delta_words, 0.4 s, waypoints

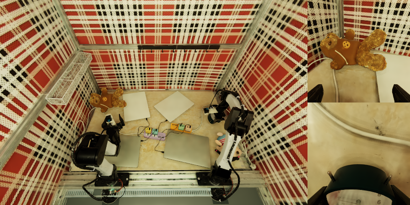R 471 838 542, -16 99 -2, -6 1 100, 85. L -289 753 477, -30 5 95, 95 -7 31, 93. Camera 890, 0 77 63, 100 0 0

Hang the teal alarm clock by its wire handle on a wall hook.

R down 4 tipaway 0 close 40 L right 0
